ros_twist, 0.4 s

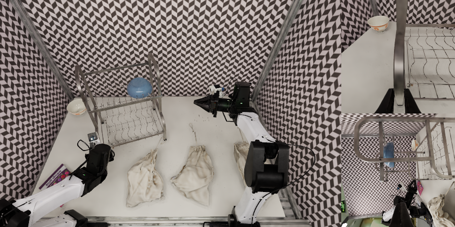R 441 -165 287, 26 96 -10, -5 -10 -99, 0. L 319 267 126, 84 31 -44, 33 -94 -1, 13. Camera -112 -52 889, 63 0 -78, -1 -100 -1

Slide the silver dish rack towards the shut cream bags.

right_twist: {linear: {x: 0.000, y: 0.000, z: 0.000}, angular: {x: 0.00, y: 0.00, z: 0.00}}
right_gripper: {position: 0.000}
left_twist: {linear: {x: 0.000, y: 0.005, z: 0.002}, angular: {x: 0.00, y: -0.01, z: 0.03}}
left_gripper: {position: 0.050}
